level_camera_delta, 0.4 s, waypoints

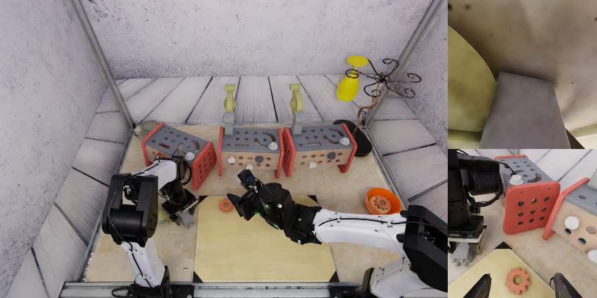R 28 676 396, -64 38 67, 73 1 69, 58. L -160 828 381, 12 97 -22, 72 7 69, 56. Camera 848, -2 76 65, 100 2 0

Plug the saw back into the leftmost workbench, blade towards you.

R500500500500500500499 L499498501502501500501
